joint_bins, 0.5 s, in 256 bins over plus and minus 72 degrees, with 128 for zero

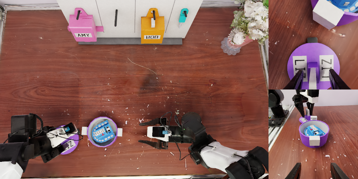R joints 32 95 16 54 -53 -21, 197 -34 72, 7 96 -27, 100 -8 -1, 50. L joints 2 63 30 -47 18 62, 178 257 43, 17 -31 -94, -88 -48 0, 45. Camera 159 2 859, 24 -1 -97, -2 -100 1

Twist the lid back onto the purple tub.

128 128 128 128 128 128 133 128 129 126 131 128 127 122
